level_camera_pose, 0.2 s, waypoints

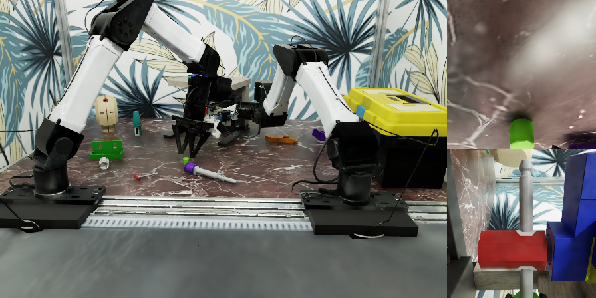R -31 260 1189, -93 -1 37, 1 -100 0, 17. L -97 318 908, -19 96 -19, 74 1 -67, 40. Camera 354, 0 32 95, 100 0 0
R492565547407499537501400500017 L476579477481596481574501433040

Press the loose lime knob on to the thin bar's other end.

R492565548407500538500400501000 L477581478485597484575500434039
